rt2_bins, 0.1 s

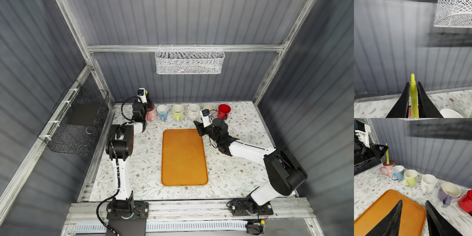R 416 -73 201, 85 45 -29, 47 -89 0, 42. L 628 250 221, 99 -10 9, -10 -100 0, 12. Camera -124 61 901, 63 -1 -78, -2 -100 -1

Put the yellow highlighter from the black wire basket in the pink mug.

0 128 128 128 128 128 128 138 125 128 118 129 139 128 226
